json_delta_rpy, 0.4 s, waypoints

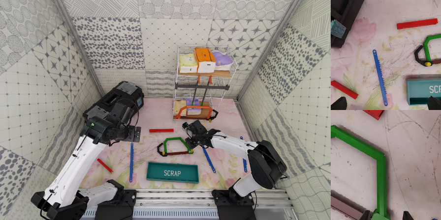R 295 -98 74, 37 23 -90, 55 -83 1, 38. L 221 232 298, 46 -4 -89, -9 -100 0, 93. Camera -119 62 894, 63 -1 -78, 0 -100 1

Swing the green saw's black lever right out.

{"right": {"position": {"x": -6.4, "y": 1.0, "z": -11.6}, "rotation": {"roll": 0.0, "pitch": 1.2, "yaw": 1.7}, "grip": 0.41}, "left": {"rotation": {"roll": 0.0, "pitch": 0.1, "yaw": 0.0}}}
